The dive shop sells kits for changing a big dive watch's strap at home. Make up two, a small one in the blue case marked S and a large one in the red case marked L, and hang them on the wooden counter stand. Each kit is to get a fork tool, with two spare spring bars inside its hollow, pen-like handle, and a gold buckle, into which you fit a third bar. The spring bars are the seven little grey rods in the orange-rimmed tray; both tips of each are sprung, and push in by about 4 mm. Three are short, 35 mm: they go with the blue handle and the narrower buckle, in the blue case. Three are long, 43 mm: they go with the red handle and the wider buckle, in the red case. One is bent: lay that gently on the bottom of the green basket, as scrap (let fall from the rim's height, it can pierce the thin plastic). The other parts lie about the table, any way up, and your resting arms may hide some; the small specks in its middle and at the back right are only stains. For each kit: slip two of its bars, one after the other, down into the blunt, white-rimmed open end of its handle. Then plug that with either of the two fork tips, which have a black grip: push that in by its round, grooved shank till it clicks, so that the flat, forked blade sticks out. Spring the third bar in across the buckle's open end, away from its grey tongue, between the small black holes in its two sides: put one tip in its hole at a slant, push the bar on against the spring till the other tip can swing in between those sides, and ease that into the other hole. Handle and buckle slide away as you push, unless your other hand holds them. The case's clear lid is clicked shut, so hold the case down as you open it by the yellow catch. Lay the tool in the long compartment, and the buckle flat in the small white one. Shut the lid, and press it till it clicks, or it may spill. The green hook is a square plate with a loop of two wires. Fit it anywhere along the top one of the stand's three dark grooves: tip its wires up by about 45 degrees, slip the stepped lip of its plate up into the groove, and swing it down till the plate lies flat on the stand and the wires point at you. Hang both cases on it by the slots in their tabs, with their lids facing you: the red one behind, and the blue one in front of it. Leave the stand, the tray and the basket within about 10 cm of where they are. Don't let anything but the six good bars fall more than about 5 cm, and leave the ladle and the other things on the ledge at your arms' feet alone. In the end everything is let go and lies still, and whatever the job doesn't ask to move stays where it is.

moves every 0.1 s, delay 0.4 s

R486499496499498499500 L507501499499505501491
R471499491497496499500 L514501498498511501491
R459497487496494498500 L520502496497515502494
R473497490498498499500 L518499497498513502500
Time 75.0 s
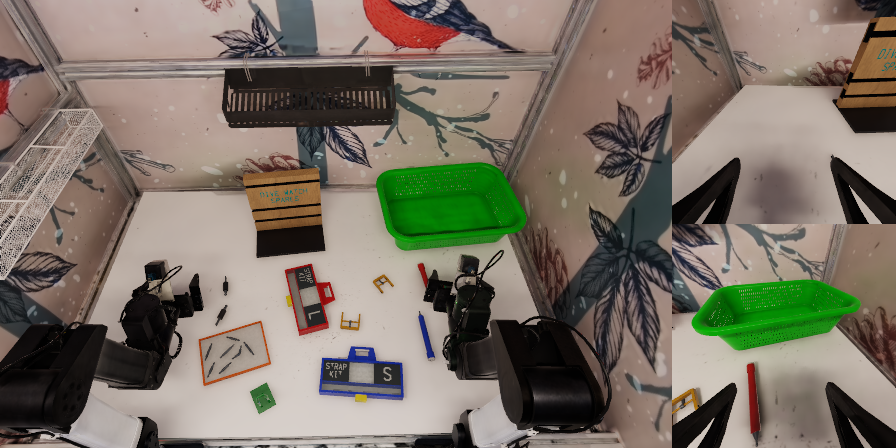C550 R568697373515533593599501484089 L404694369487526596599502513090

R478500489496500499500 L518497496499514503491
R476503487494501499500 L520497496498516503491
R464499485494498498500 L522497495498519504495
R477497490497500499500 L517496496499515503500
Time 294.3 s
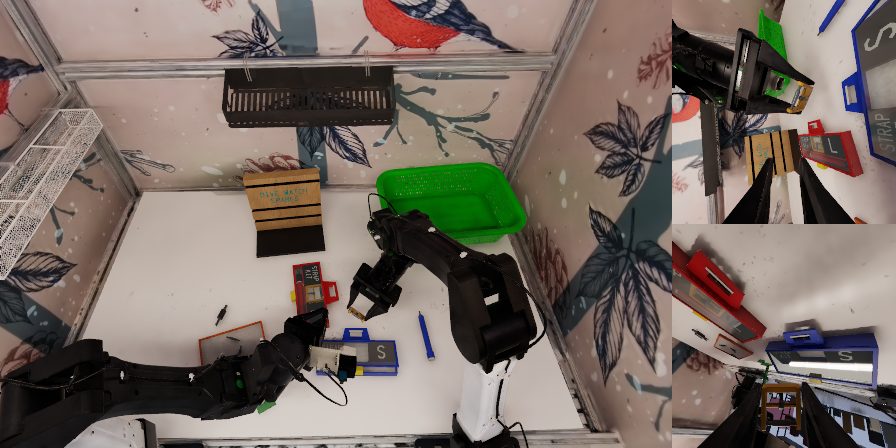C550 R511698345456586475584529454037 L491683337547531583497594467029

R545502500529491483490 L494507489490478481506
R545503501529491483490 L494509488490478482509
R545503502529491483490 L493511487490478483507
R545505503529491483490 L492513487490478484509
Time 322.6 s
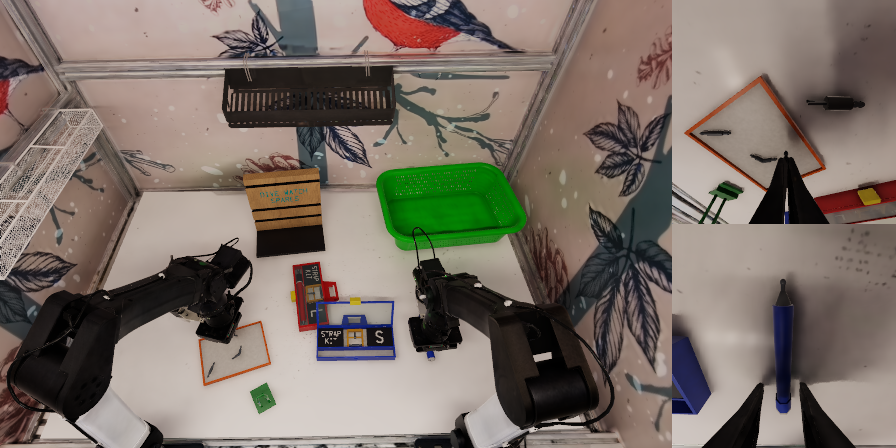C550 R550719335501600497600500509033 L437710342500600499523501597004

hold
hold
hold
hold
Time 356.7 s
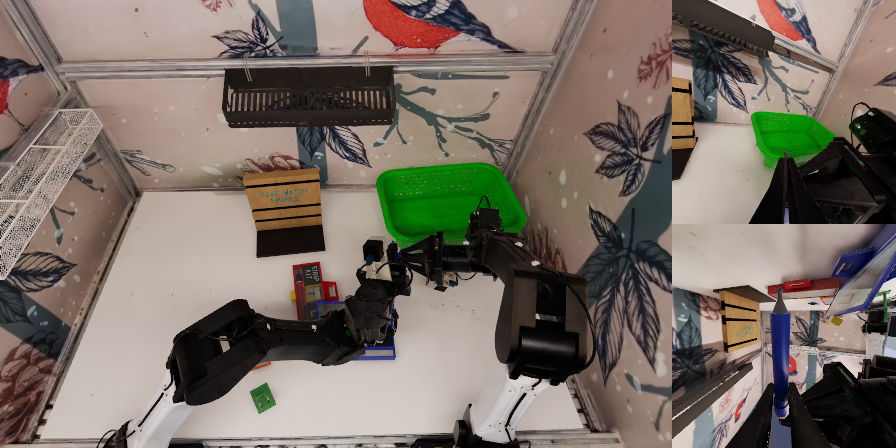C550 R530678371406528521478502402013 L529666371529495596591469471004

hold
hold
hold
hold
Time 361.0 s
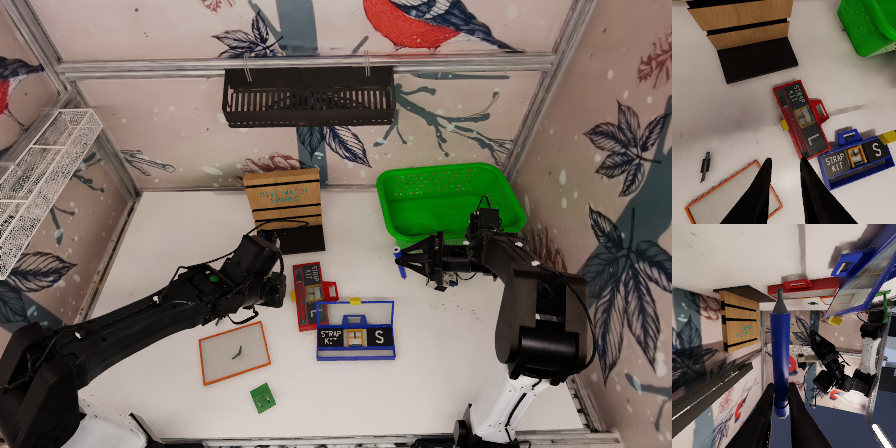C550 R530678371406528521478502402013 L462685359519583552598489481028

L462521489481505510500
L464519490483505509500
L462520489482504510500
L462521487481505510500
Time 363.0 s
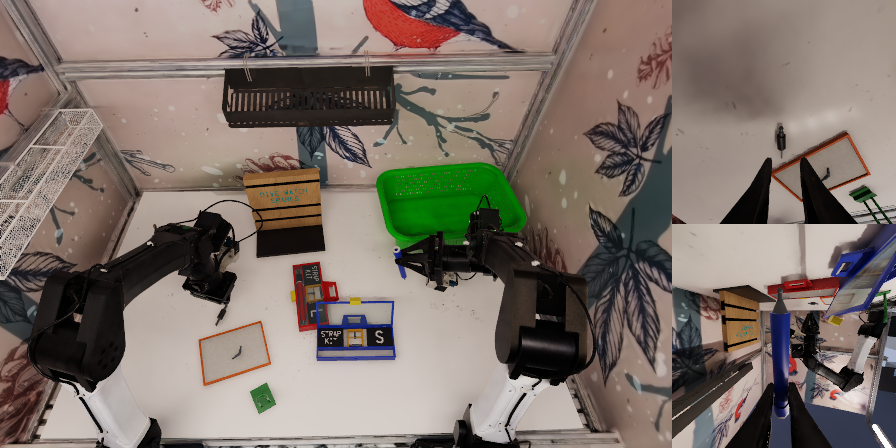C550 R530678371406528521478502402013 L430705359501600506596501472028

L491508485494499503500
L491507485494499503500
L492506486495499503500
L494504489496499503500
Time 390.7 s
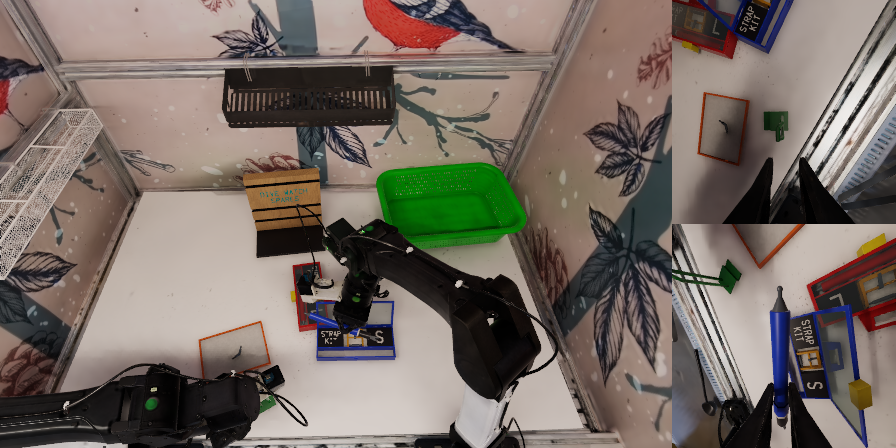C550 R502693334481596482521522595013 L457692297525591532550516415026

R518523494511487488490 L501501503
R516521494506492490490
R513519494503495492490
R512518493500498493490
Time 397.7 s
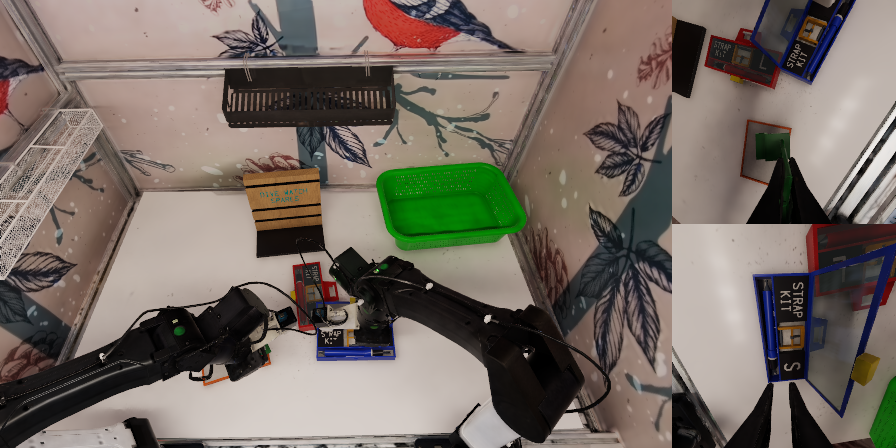C550 R515698335496600509504492600014 L460686326524591535546521414006

R511483507504501502500 L512481535506509496495
R511483508504501502493 L512483535506510496495
R511484510503501502493 L510486536505511497495
R514484512503502502500 L509486542505510498495
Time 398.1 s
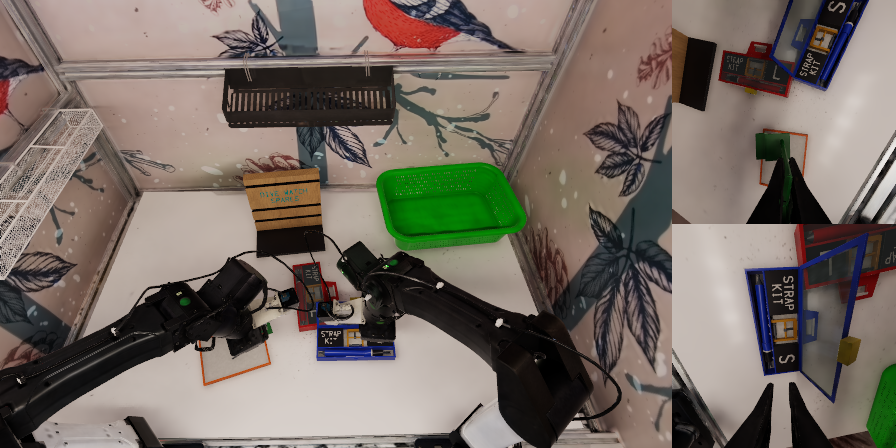C550 R517694338495599512507489599014 L460684337525590534540522411006

R516478517504502503496 L510486546505510498495
R515472521504501503500 L510485546505511498495
R515469523503501504500 L510484545505511497495
R504477527499498502500 L508484544504511498495
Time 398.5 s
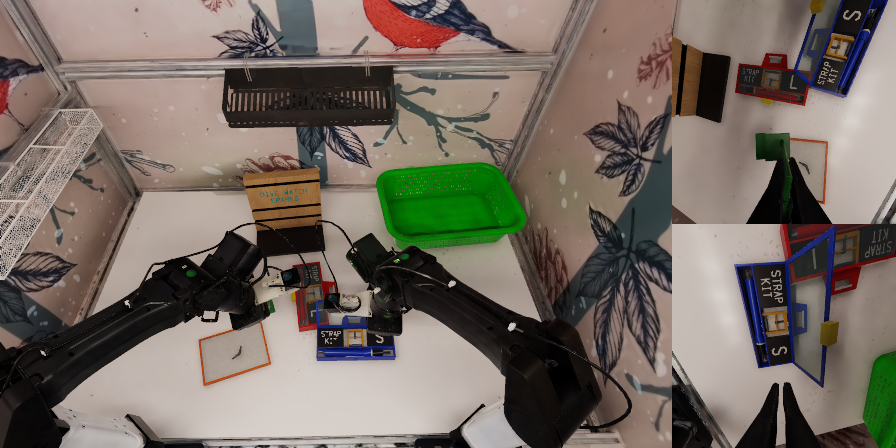C550 R521691341494599514510486599004 L460682348527590534534524409006

R495491528493495499500 L508485542504511498495
R487501528489493497500 L508485541503510498495
R482513522487492497500 L506485540503510499495
R477518515488491497500 L506484539502509499495
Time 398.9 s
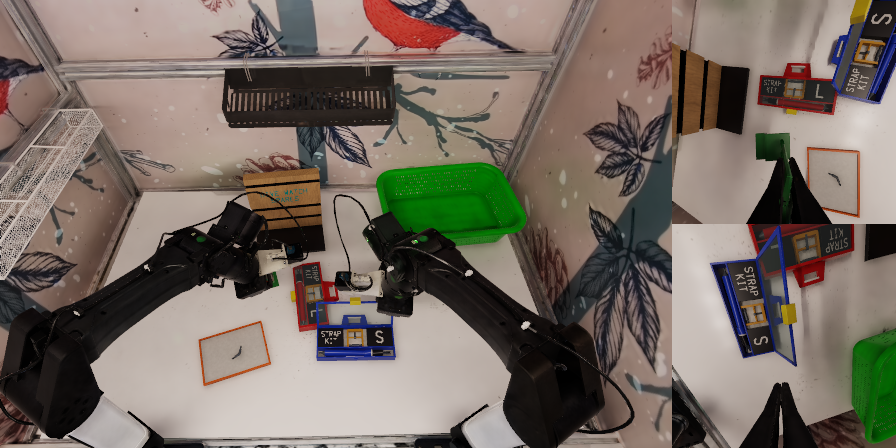C550 R525682349492598520515481597000 L461680363529589535528527408006

R474523510487491497500 L505483539502509499495
R471527506488491496500 L505483539501509499495
R472526504489492497500 L504484535501508499495
R477523501490493497500 L504486529500508499495
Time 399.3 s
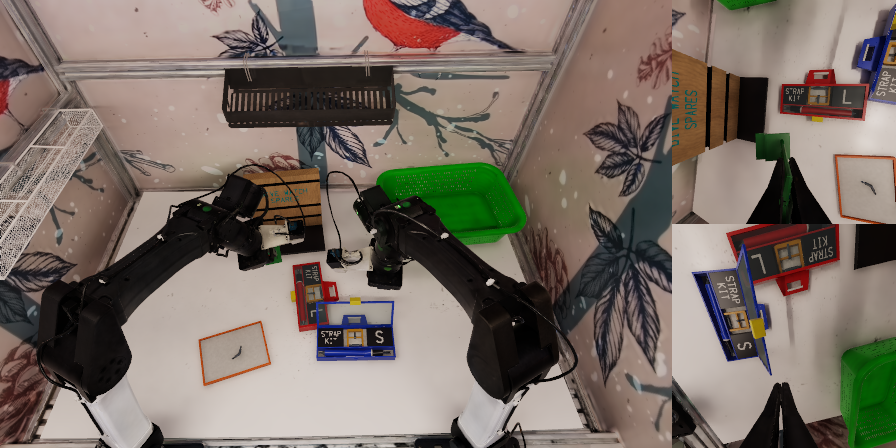C550 R519685360496599510510491599000 L462677378531588536521530407006

R483517500492495498500 L503489520499507499495
R490515497494497500500 L503491512499506498495
R496515494495498500500 L503493505498504498495
R498515493496498501500 L503494502498503498495
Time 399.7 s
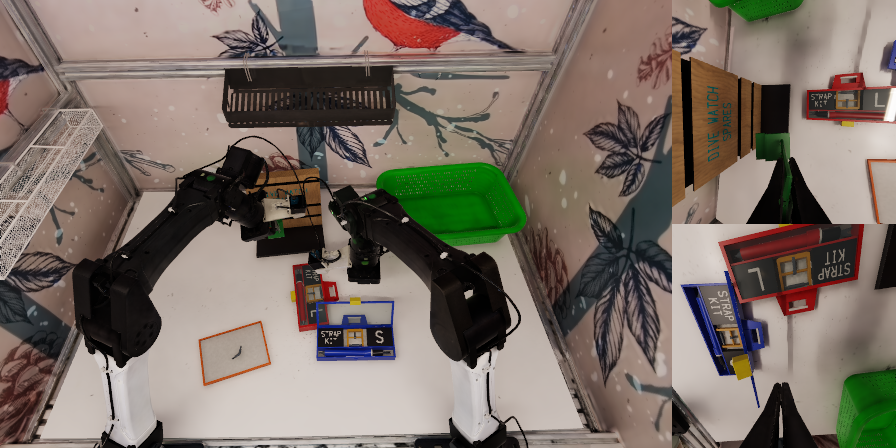C550 R510694364500600500502500600000 L462673392533587537516533407006

R499517493497498501500 L505493503499503498495
R499517493496498501500 L504495502499503498495
R499513494497498501500 L503494504502502498495
R498508495497498501500 L503494505504502498495
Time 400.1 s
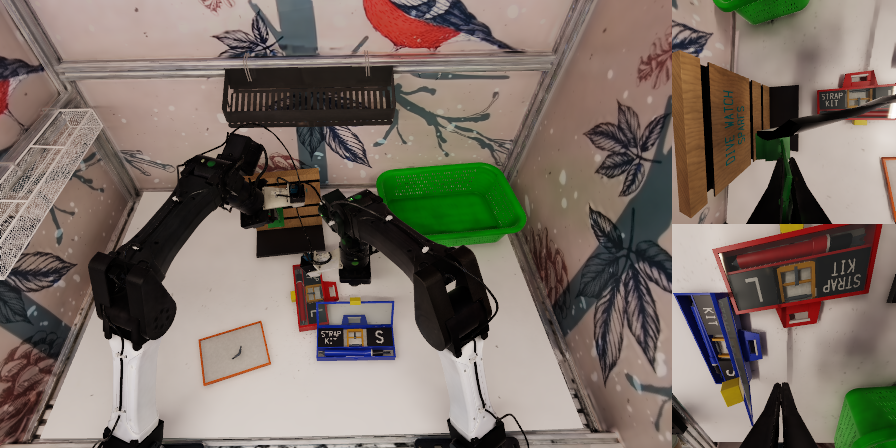C550 R508698365501600498501502600000 L462672397533587535513533406006

R499507494497498501500 L503492508507501498495
R500507493496498500500 L503491510509501498495
R500507493496498500500 L502490508508501498495
R500507492496498500500 L502483507508501498495
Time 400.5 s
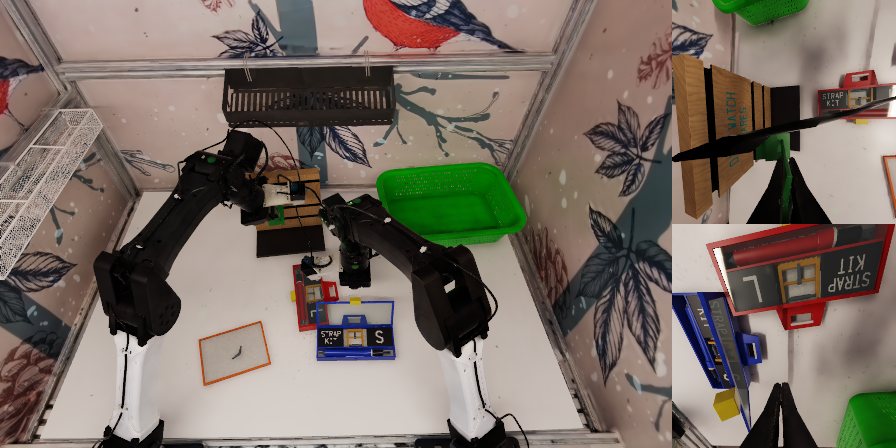C550 R507700365501600498501502600000 L462671397533588535512533406006

R500506493496498500500 L502478505508501498495
R500504494 L501478504507500498495
R500502497 L501479503506500498495
R501500497 L502479503506500497495
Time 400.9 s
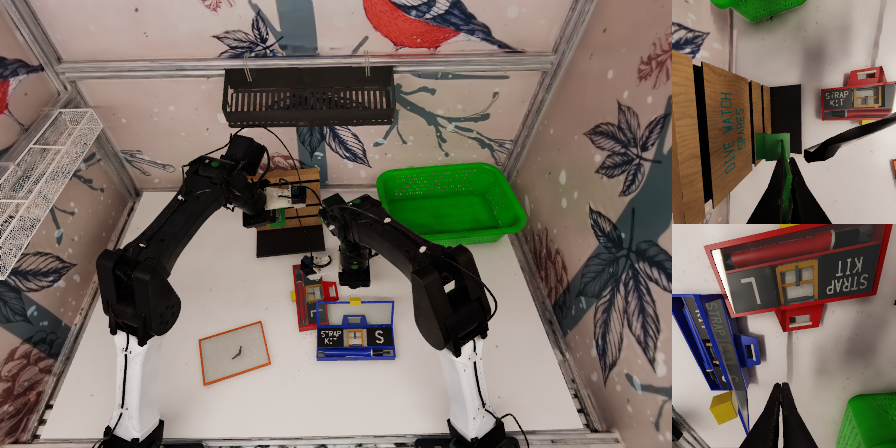C550 R507701365501600497500503600000 L462675399533587536511534407006

R501500498 L502479502506500497495
R501500498 L502481502505500498495
L501487501503500498495
L501497500
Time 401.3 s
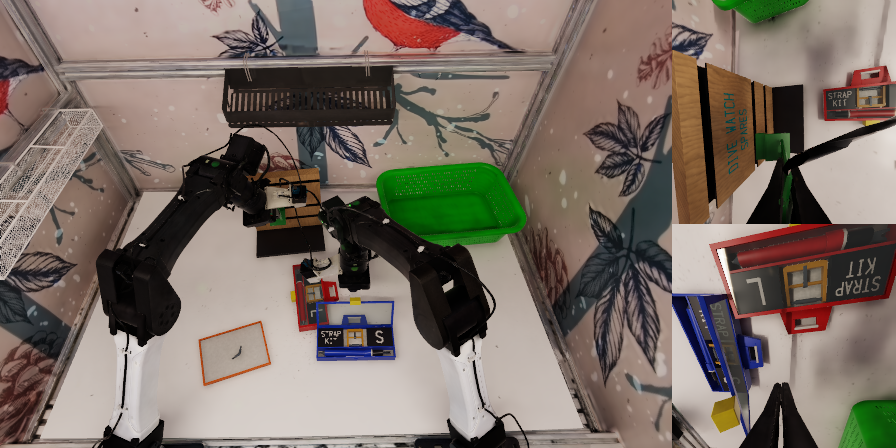C550 R507702364500600495499505600000 L462674399533587537511535407006

hold
L501501501
L501502500
L501502500
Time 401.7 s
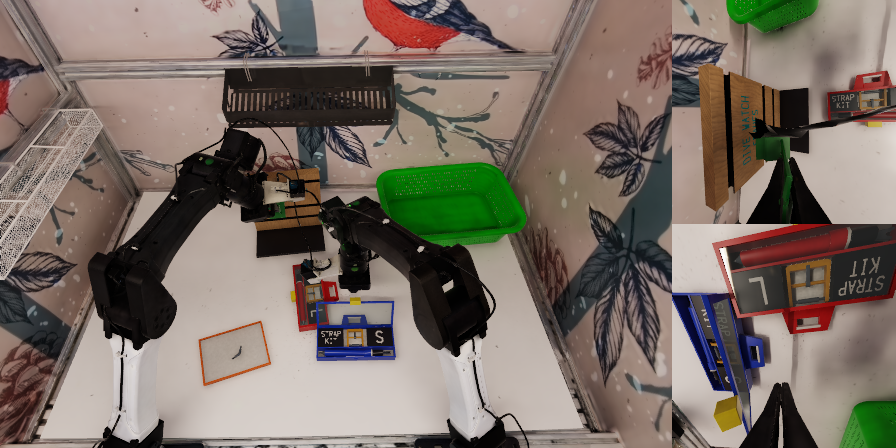C550 R507702363501600494499506600000 L462669400535584541512540409006

hold
L501502500
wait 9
R500497488 L499500506502500501495
R501494475501499500500 L499498512505500501495
R500492465 L498497518507500501495
R498483466505500503500 L496499521507499501495
R496483470507501504500 L496502520507499502495
R497488470506502504500 L496505518507499503495
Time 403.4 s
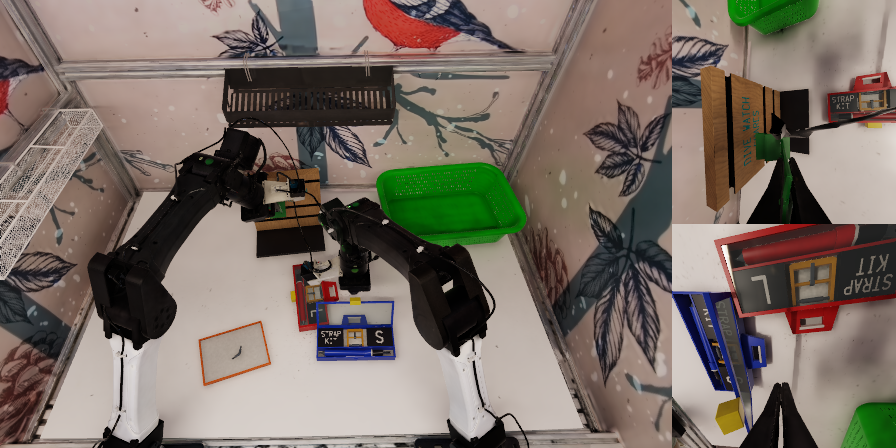C550 R508705359503599490498510600000 L463668400536583542512541410006

R498497469504502503500 L497507515506500503495
R497501470504503503500 L497508513506500504495
R497507473504503503500 L496511509503499504495
R496512476505503504500 L495513505501499504495
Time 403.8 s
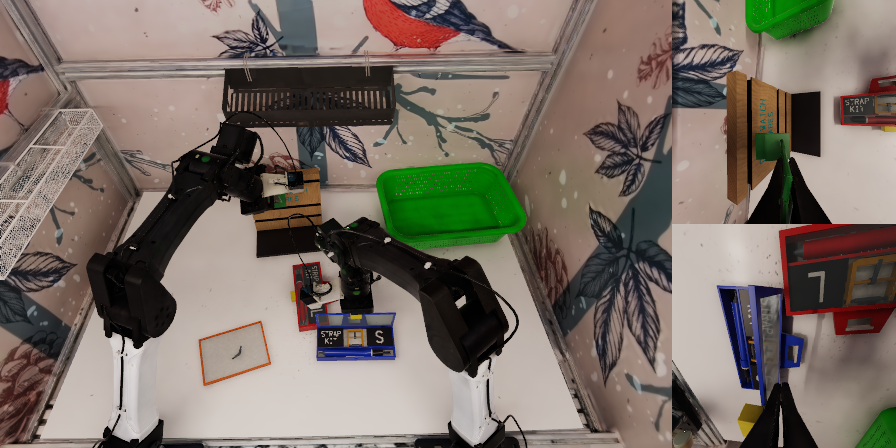C550 R508702346503600491495509600000 L462665405537579549513547413006

R495516485505503504500 L495513503500499504495
R494517492505503505500 L496513503500499504495
R492513501505503505500 L496512503500499503495
R491510504505503506500 L496511503500499503495
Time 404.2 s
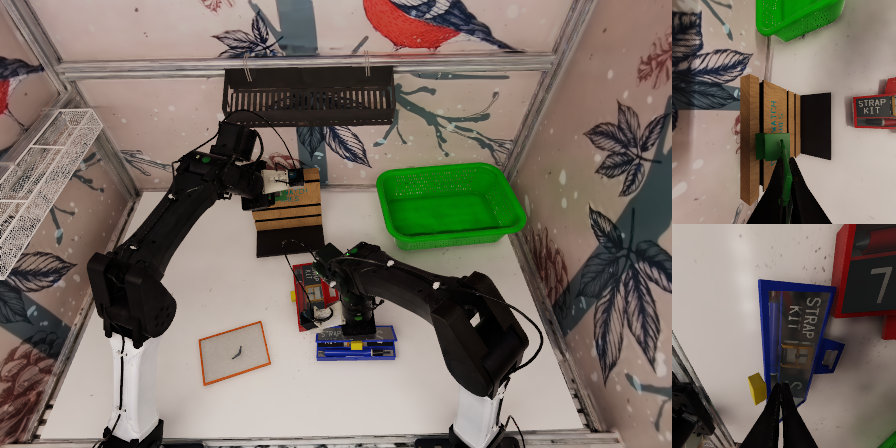C550 R510707333505599491495509599000 L463664408537577552512552415006

R491508505505502505500 L496509503500499503495
R492510504504502505500 L497504503
R493506504504502504500 L498503501
R494506503503501503500 L498503501
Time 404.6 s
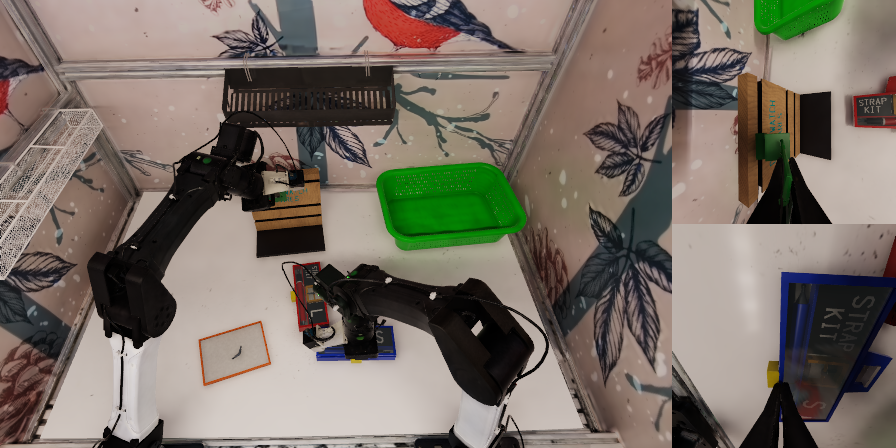C550 R510713329505600491496509600000 L462666408536578552512551415006

R494505503502501503500 L499503501
R494505503502501503500 L500502499
R494498503502501503500 L501502499
R494493503502501503500 L501502498
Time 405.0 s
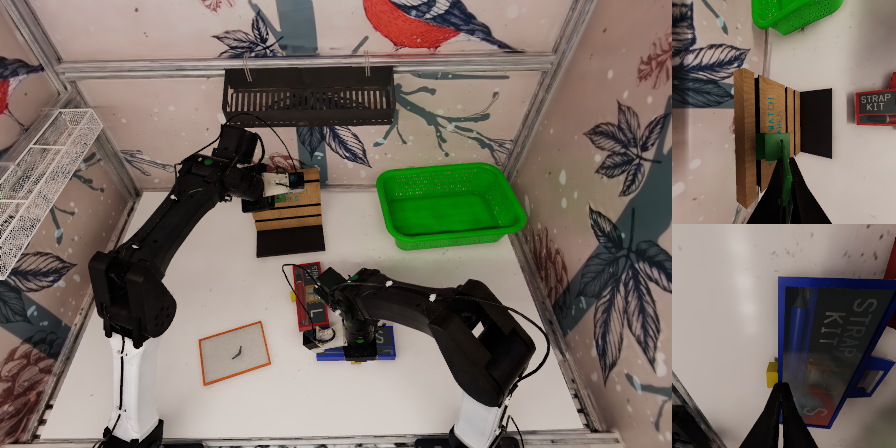C550 R510714329503600493497507600000 L462666408534577553511553416006

R494489503502501503500 L501502498
R494488503502501503500 L501502498
R493485504502501503500 L501502498
R493482505503501503500 L501502498
R493480506503501504500 L501502499
R494479505503501504500 L501502499
R494478505503501504500
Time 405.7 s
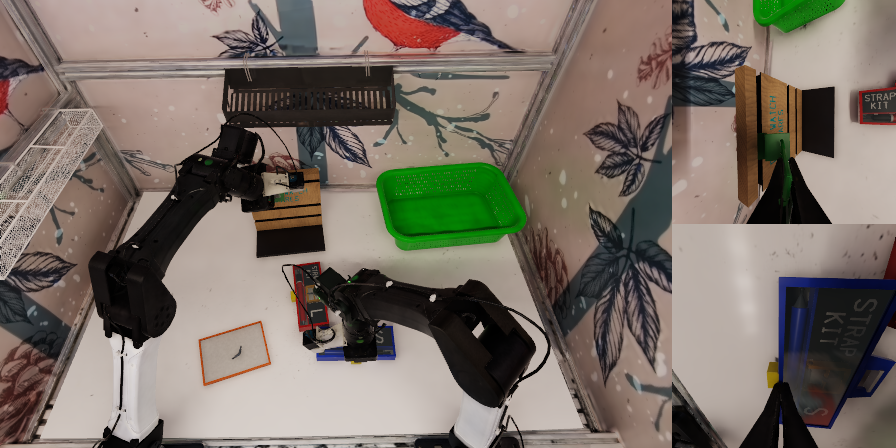C550 R510714329504600493497508600000 L461666409534577554512553416006

R494479505503501504500 L501499498
R494482505503501504500 L500498499
R494485505503501504500
R494487505503501504500 L500498500
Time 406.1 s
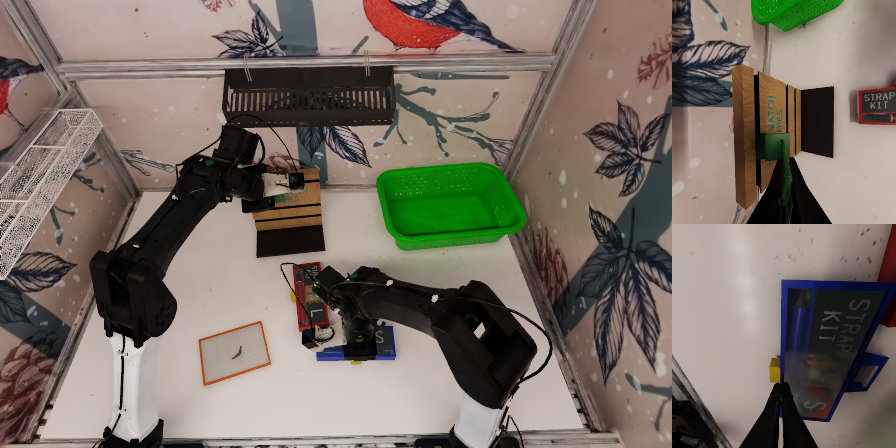C550 R510711329504600493497508600000 L461667409534578553511552416006

R494487506503501504500 L500497500
R493487506503501504500 L500497500
R493487506503501504500 L500498500
R494489505503501504500 L500498500
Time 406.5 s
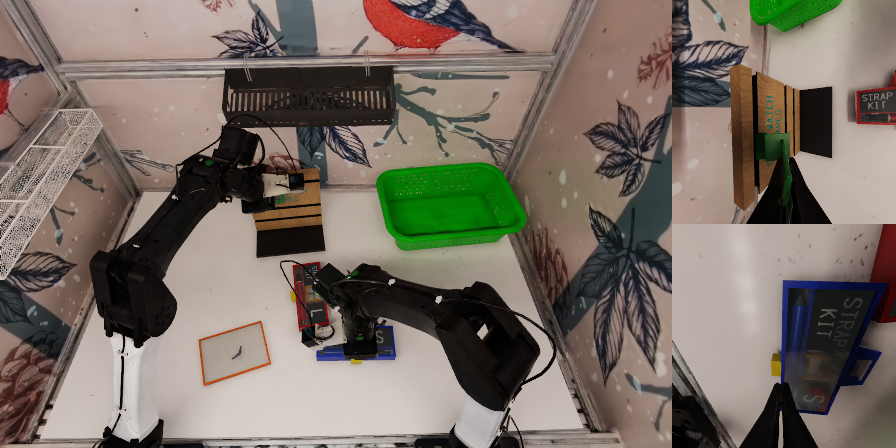C550 R510710329504600493497508600000 L461667408534578552511552415006

R497494503 L500498500
R499498501 L500498500
L500498500
L500498500
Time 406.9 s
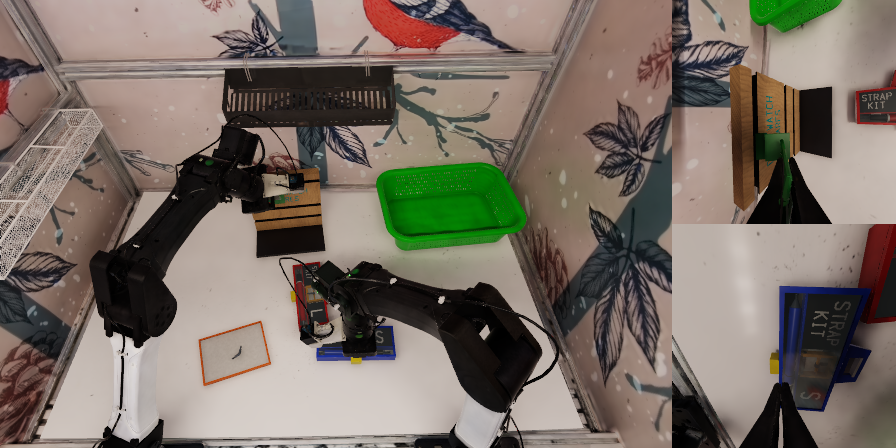C550 R508707330501600495497505600000 L461667408534578552511552415006

L500498500
L500498501
L500498500
L500498500
L500498500
L500498500
L500498500
hold
L500498500
hold
L500498500
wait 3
L501495500502500500495
L502493500504501500495
L503490499506501500495
L503488498507502500495
L502489499508502501495
L501488502509501501495
L501490503510501502495
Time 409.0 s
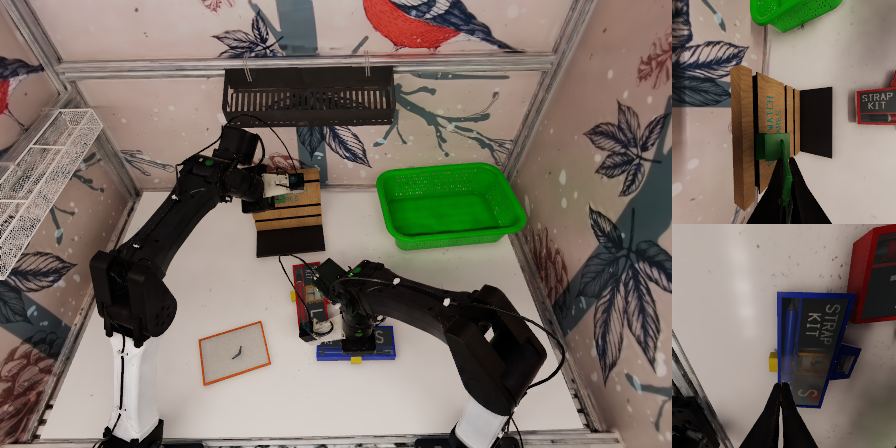C550 R508706330500600495497505600000 L461667408534578553511552415006

L500491504510500502495
L500491504511500502495
L501490504511500501495
L501492504509500501495
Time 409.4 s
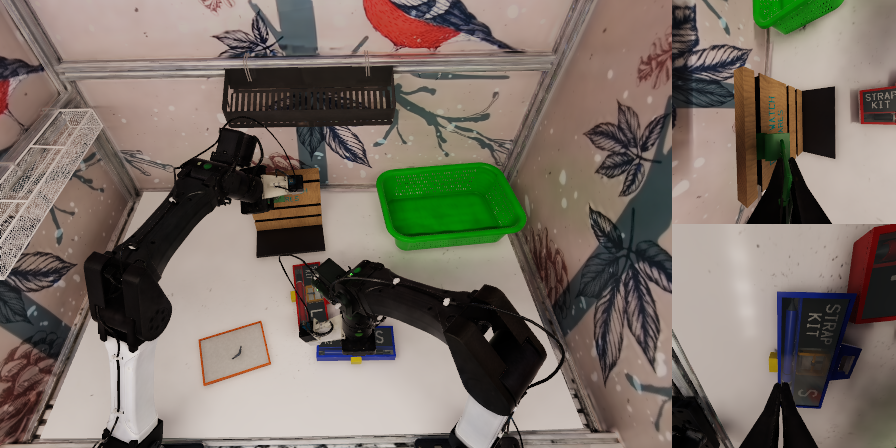C550 R508707330500600495497505600000 L461667408535576556510556418006

L501494505506500501495
L500496505504499501495
L500498504503499501495
L500499503
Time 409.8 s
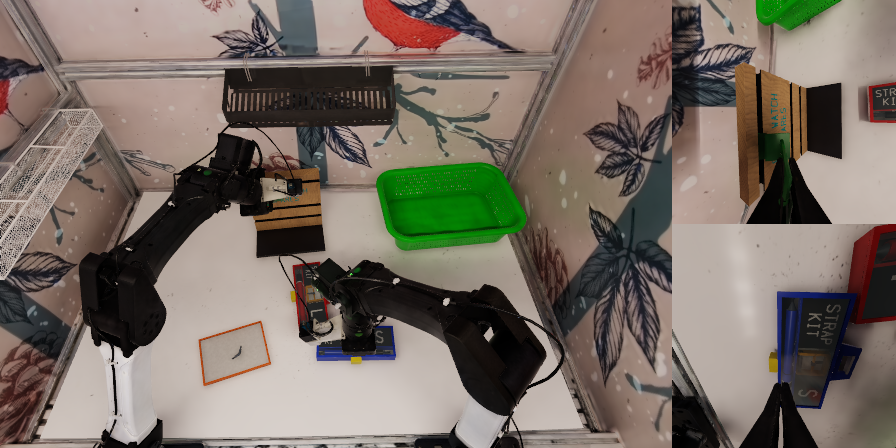C550 R508707330500600495497505600000 L460668409534573560509561421006

L500499502
L501499502
hold
hold
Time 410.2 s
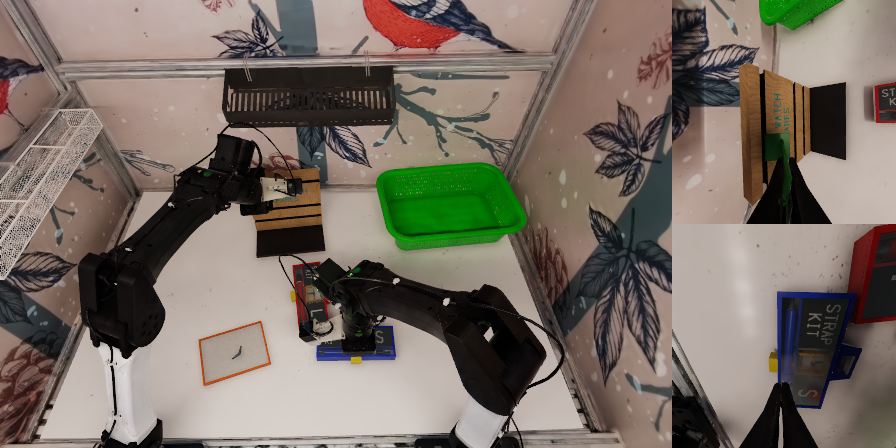C550 R508707330500600495497505600000 L460667410533572561509562422006

L503494501506500500495
L506489500510501499495
L507490498511501499495
L507489498511502499495
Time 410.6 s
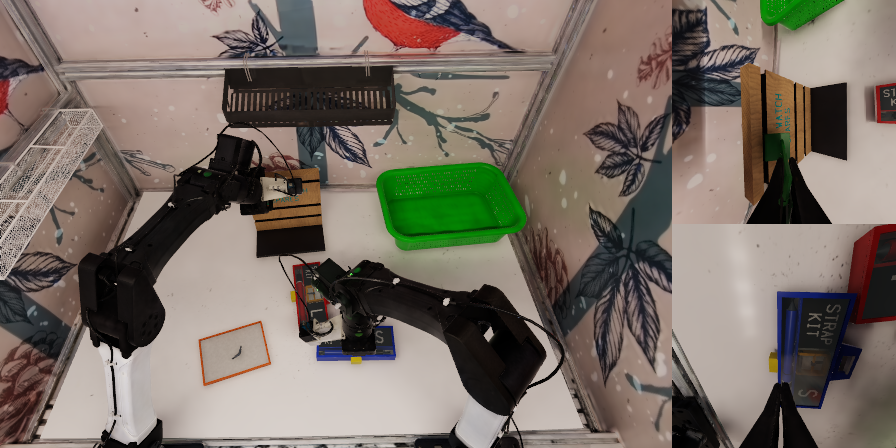C550 R508707330500600495497505600000 L460667410533571562510562422006

L507490499511501499495
L505492501511501500495
L504492501511501500495
L504492501511501500495
